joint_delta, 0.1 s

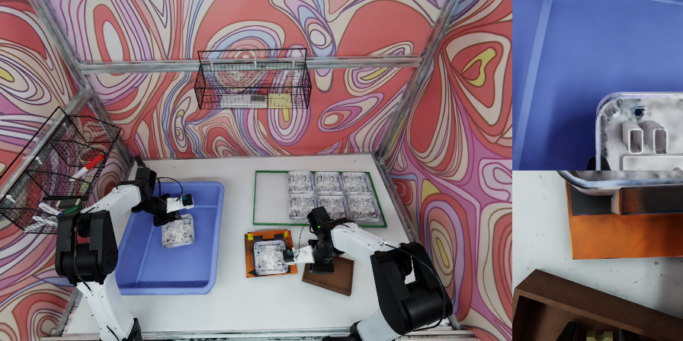R joints 16 91 46 -44 -9 -74, 233 -211 19, 0 15 -99, 100 0 0, 27. L joints 2 113 80 -47 24 80, 407 254 59, 19 -39 -90, -97 -20 -12, 2. Camera -100 -44 873, 66 1 -75, -1 -100 -3

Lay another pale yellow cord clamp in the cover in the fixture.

R500500500500500500501 L504497511480526506498
